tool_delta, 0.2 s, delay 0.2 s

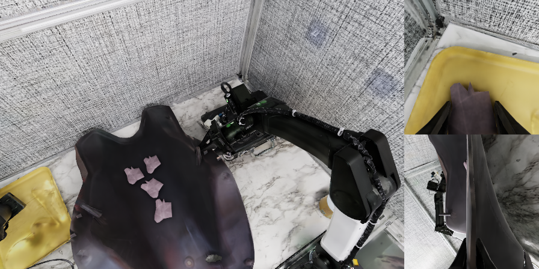R -9 573 300, -83 47 -30, 54 81 -22, 11. L -650 736 182, -52 74 42, 63 0 78, 52. Camera 752, -1 85 53, 100 1 0

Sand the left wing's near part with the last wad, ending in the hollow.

R500500500500500500490 L513528424503493509459
